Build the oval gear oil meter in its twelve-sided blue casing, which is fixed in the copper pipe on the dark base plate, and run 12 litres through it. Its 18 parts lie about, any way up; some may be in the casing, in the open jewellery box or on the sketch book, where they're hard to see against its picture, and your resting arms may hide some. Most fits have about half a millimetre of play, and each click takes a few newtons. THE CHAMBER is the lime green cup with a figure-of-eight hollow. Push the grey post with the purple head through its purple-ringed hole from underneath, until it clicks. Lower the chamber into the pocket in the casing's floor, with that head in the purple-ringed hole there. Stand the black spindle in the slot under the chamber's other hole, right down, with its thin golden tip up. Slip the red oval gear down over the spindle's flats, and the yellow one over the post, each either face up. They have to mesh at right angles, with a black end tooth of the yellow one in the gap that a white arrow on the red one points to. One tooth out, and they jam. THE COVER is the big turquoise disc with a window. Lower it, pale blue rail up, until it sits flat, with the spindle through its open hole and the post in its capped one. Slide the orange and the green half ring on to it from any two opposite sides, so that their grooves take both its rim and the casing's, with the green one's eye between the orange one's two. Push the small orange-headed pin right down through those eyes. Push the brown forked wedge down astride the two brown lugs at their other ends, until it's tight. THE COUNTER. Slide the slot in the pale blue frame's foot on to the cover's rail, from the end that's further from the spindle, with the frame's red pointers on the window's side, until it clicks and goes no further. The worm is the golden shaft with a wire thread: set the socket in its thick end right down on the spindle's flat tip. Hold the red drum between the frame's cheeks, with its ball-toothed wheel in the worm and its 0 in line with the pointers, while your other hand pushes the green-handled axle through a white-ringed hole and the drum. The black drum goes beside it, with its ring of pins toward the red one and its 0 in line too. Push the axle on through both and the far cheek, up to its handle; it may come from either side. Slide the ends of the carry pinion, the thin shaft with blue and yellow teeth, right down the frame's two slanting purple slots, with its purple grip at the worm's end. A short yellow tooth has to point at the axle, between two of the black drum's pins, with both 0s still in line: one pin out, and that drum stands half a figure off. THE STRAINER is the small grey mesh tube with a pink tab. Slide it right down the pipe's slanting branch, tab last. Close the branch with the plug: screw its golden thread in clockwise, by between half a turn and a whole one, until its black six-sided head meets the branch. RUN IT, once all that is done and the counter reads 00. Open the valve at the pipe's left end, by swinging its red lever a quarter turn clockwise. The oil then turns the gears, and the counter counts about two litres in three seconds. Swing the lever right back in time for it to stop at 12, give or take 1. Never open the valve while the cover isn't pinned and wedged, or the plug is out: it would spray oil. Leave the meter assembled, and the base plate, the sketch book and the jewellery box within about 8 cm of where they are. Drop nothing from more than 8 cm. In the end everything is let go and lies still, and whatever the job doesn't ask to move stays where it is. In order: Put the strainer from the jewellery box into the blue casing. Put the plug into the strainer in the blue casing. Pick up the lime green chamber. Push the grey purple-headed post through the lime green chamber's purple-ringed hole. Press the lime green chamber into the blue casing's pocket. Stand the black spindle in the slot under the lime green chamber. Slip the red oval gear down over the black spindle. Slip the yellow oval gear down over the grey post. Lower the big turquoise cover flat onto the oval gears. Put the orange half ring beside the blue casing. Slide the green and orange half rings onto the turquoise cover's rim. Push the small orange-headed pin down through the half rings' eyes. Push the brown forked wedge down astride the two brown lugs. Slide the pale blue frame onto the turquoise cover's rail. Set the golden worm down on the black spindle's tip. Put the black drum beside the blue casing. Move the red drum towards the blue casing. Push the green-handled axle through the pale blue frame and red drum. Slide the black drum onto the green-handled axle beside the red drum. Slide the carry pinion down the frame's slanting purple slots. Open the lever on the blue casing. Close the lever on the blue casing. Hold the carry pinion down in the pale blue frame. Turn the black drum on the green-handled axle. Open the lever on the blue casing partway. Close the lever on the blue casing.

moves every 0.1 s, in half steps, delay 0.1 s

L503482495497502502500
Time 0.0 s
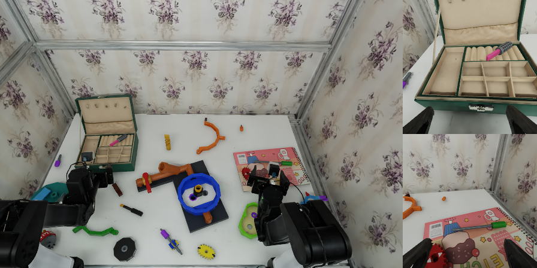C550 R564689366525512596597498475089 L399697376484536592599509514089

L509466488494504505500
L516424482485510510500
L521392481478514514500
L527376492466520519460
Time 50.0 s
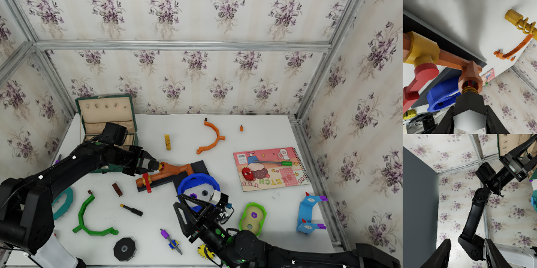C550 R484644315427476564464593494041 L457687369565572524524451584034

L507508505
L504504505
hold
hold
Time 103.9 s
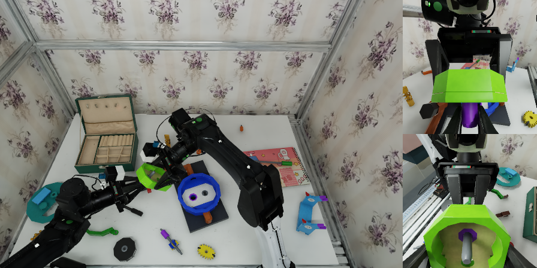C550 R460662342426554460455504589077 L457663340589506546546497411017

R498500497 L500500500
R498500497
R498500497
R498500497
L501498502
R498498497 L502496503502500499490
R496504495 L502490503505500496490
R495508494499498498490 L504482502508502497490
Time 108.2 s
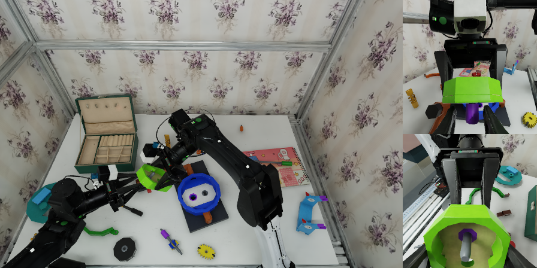C550 R461663342427555460455505589077 L454660339589503546546498411032

L482532481490502503500
L482530481491504505500
L484530482491504505500
L490530485491504505500
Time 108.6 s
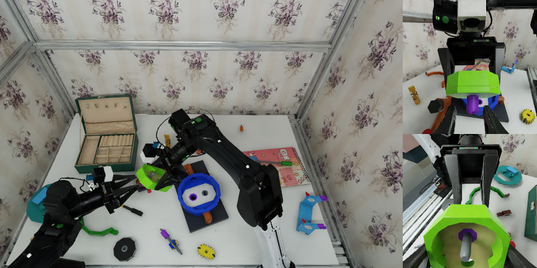C550 R461663342427555460455505589077 L451660338588503547547498412032

L497528487490504503500
L499528488491504502500
L498528491491502502500
L498528491492502503500
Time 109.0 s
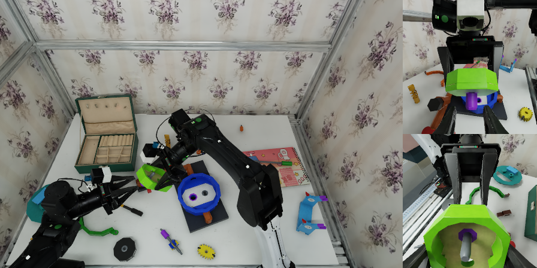C550 R461663342427555460455505589077 L450660337589504546546498411032

L498526494492500503500
L498522494492500503500
L498514497
L499508498
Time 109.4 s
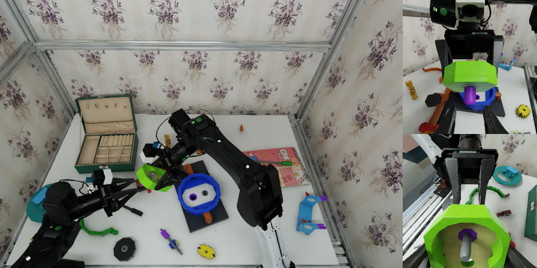C550 R461663342426554460455505589077 L450663336589506545545495411032

L500504500
hold
hold
hold
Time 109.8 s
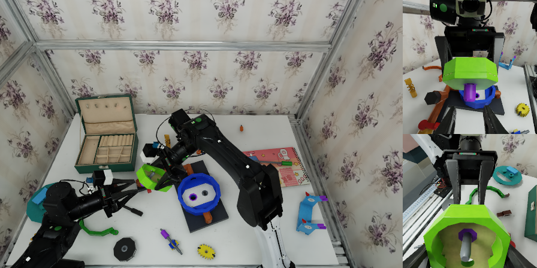C550 R461663342426554460455505589077 L450664336589507545546495411032

hold
R507504502504502492490 L495498484503500508500
R514508505506504485490 L491498469507502515500
R532520508512506473490 L488494443512502529500
R550536512518508461490 L487494429515504539500
R567548514520510451490 L491496421516502546500
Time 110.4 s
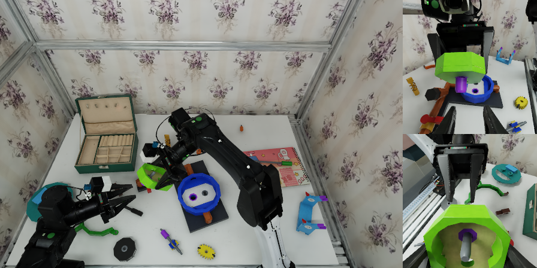C550 R462664342428558462456504590077 L448663330589511545545504411032

R581552515525510447490 L493510419512500551500
R592554517526510446490 L499526424508498555500
R601554515528508445490 L500532432506494556500
R602552514529506447490 L503528442509488557500
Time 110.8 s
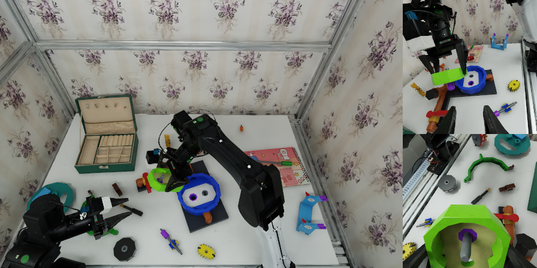C550 R470672344441575469460507592077 L450660316587524542537525410032

R602550514529506447490 L500524454513482556500
R598552515531504445490 L499518473518474555500
R592552517532502447490 L496512498522462551500
R585552517535502447490 L504510518525454549500
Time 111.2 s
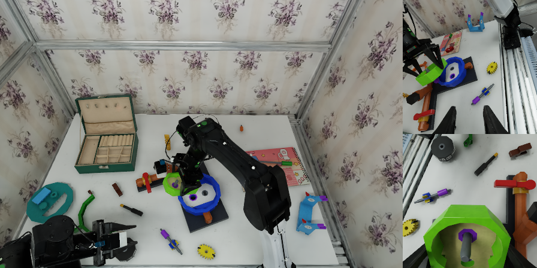C550 R481682345460589477464508593077 L456664299583546532514538409032

R580552518535502447490 L513506526529452546500
R566540519535502450490 L523500526531456542500
R552532518533500454490 L533494520531464537500
R538514513527502466490 L544494514529472533500
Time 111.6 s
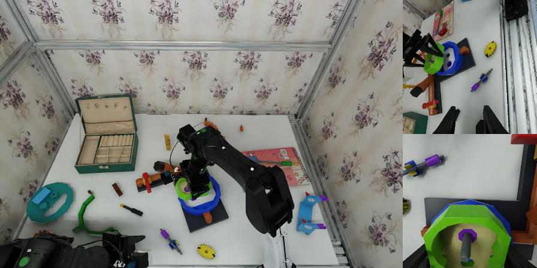C550 R490691347480597487465505594077 L462670295562565544506553415032

R534504511520502477490 L553498509526478533500
R530496509515504483490 L562500507524484534500
R526492507513504487490 L567506508524488537500
R527490505511502489490 L568510513523492536500
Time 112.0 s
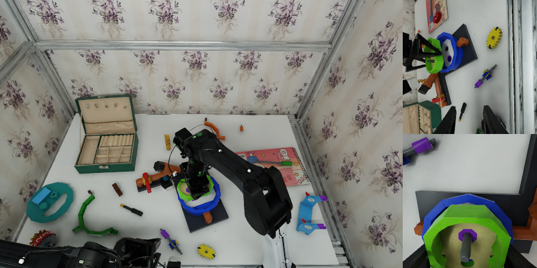C550 R491693348487599492465503594077 L472675295541573555495562422032

R525490503510502490490 L571514516523494536500
R521490504508502491490 L548508516520494525500
R515490503507502492490 L544508521520496525500
R510496500503500495490 L538508526519496524500
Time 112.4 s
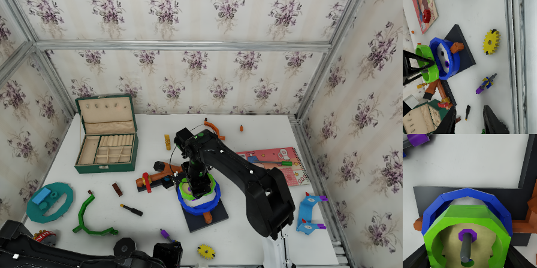C550 R494692349490599496466500594077 L483680294527575560484565426032

R506500498 L544508527517498525500
R503502495 L534508524517498522500
R501502494 L524504521516498520500
R499500496 L519500521515498516500
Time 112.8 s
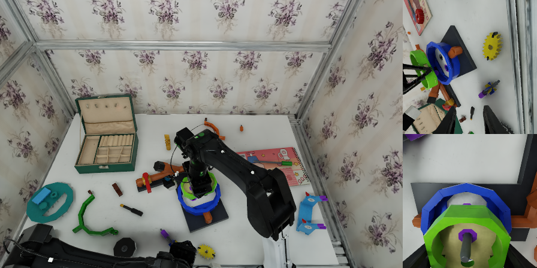C550 R495692349492600498467499594077 L490684296518576563476565428032

L517498522514498515500
L513500523513498513500
L512498521514498512500
L513498520513498510500
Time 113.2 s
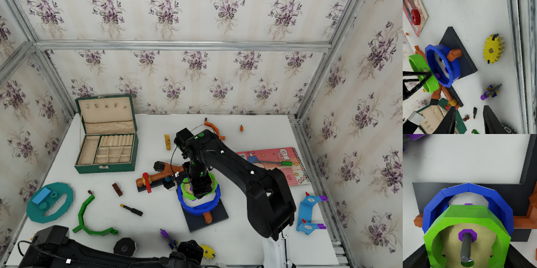C550 R495692349492600497466500594077 L493686297513576564472565429032

L512498519513498510500
L512498519513498510500
L506494518512498509500
L502490516512498506500
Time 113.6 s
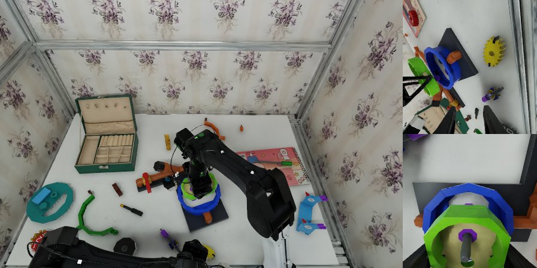C550 R495692348492600497466500594077 L495688298511575565469565430032

L500488516512498506500
L501488514511498504500
L501488514511498504500
L501488514511498504500
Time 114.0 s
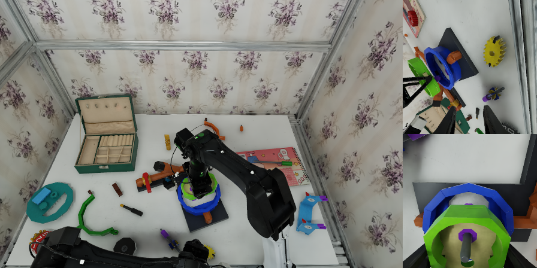C550 R495692348492600497466500594077 L495688298510575565468565431032

L500492513510498503500
L499496508507498502500
L498498504
hold
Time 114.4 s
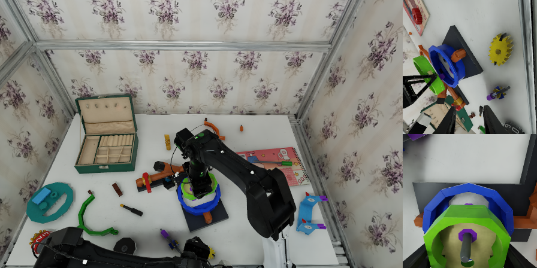C550 R495692349492600497466500594077 L495686300509572569467567433032

hold
hold
hold
hold
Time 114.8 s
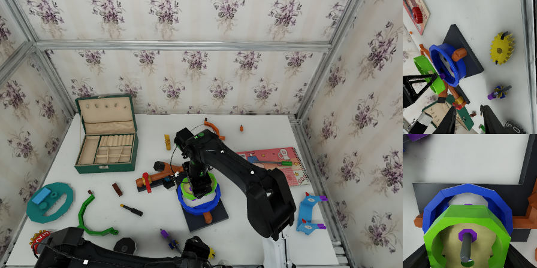C550 R495692349492600497466500594077 L495686300508572569467567434032

R502514499
R502524499
R502530499
R503532500
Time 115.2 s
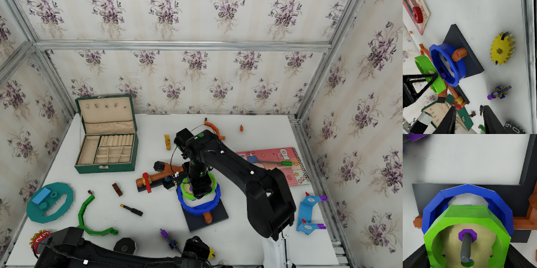C550 R495693348492600497466500594077 L495686300508572569468568434032

R501530502
R500530503
R501528502502500499490
R501526502
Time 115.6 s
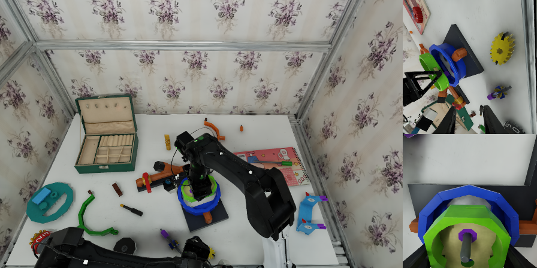C550 R495696348492600497466500594077 L495686300508572569468568434032

R502528503
R504524502
R504520502
R504518502
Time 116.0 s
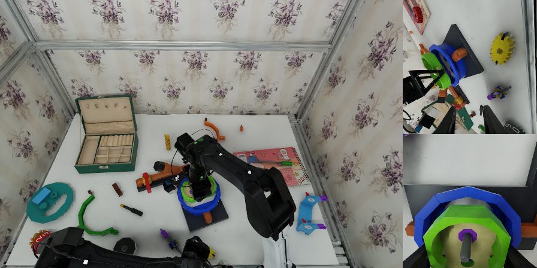C550 R495698348491600497466500594077 L495686300508572569468568434032

R504518499
R504518499
R506518498
R504512499
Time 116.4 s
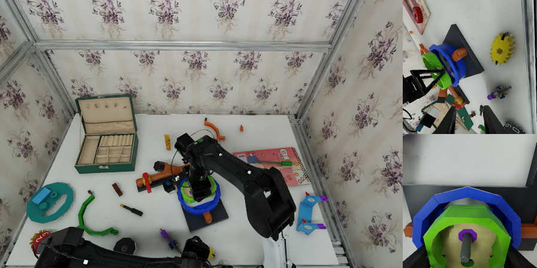C550 R495698348491600497466500594077 L495686300508572569468568434032

R504508502
R502504503
R502504503
R504504502
